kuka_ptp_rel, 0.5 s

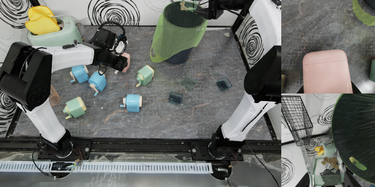R joints -5 105 108 -42 -51 64, 478 -208 328, 54 73 -40, -33 -26 -91, 54. L joints -25 102 64 -15 5 4, 402 99 72, 49 -33 -81, -52 -85 3, 56. Camera -129 -1 703, 49 0 -87, 1 -100 0

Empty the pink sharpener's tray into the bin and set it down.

R: PTP_REL {A1 0.00, A2 -0.19, A3 -0.24, A4 0.26, A5 -0.01, A6 36.02}
R: GRIP(50.5)
L: PTP_REL {A1 0.15, A2 1.38, A3 -1.97, A4 3.46, A5 0.35, A6 -0.03}
L: GRIP(40.3)
